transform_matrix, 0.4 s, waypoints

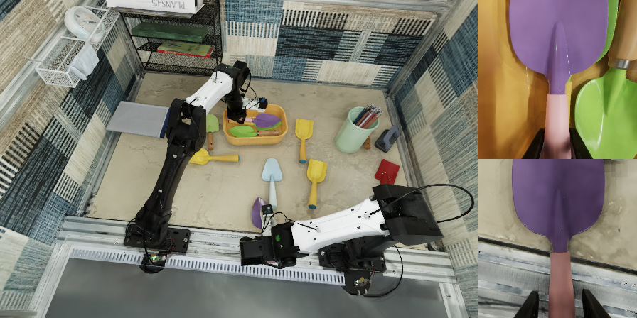R 10 -43 22, 30 7 -95, 25 -97 1, 41. L 484 81 37, 7 -24 -97, -99 -9 -5, 22. Camera -182 46 845, 51 3 -86, 9 -100 2
right matrix: 0.922 0.250 0.295 0.010 0.240 -0.968 0.071 -0.043 0.304 0.006 -0.953 0.022; gripper: 0.041
left matrix: 0.077 -0.995 0.067 0.484 -0.967 -0.091 -0.240 0.081 0.245 -0.047 -0.969 0.037; gripper: 0.022

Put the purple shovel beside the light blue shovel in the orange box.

right matrix: 0.921 0.251 0.297 0.010 0.240 -0.968 0.072 -0.043 0.305 0.005 -0.952 0.022; gripper: 0.000
left matrix: 0.077 -0.995 0.070 0.485 -0.966 -0.092 -0.241 0.080 0.246 -0.049 -0.968 0.038; gripper: 0.036
